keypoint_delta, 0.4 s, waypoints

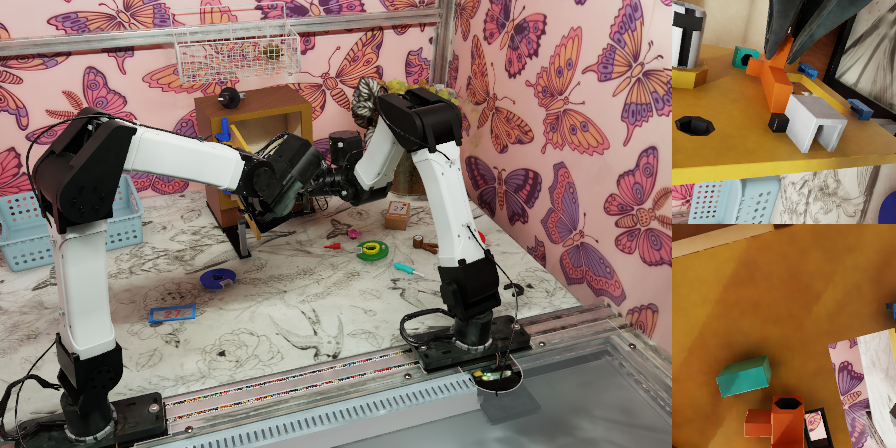R -149 567 1110, -99 6 -8, 8 97 -24, 12. L -149 522 975, -30 46 83, 44 84 -31, 3. Camera 715, 0 51 86, 100 0 0

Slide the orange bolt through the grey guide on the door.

R499499492502511491500489497 L500500500499496502503504499
